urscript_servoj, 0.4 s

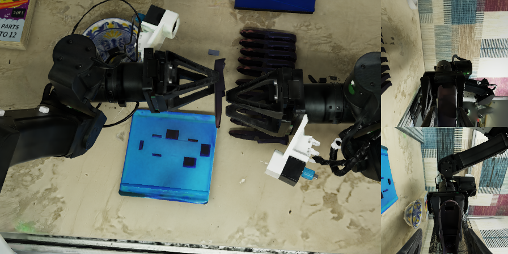R joints 23 97 30 66 -68 -92, 259 -32 174, 0 100 0, 1 0 100, 56. L joints -24 104 39 67 66 -90, 290 7 181, 0 -100 1, -2 1 100, 26. Camera 3 2 860, 31 4 -95, 1 -100 -4
servoj([0.3929, 1.6960, 0.5254, 1.1442, -1.1905, -1.6049]) # right
rq_move(101) # right
servoj([-0.4189, 1.8181, 0.6833, 1.1715, 1.1505, -1.5632]) # left
rq_move(182) # left

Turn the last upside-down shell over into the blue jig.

servoj([0.3946, 1.6901, 0.5260, 1.1535, -1.1886, -1.5992]) # right
rq_move(100) # right
rq_move(255) # left
